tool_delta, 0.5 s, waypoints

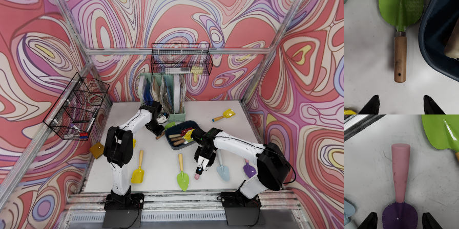R 169 796 304, -6 99 -14, -89 1 46, 49. L -101 782 501, 10 99 12, 77 0 -64, 49. Camera 880, 0 77 64, 100 0 0

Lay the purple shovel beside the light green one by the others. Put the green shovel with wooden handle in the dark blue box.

R505500545500500501501 L500496538500497500501
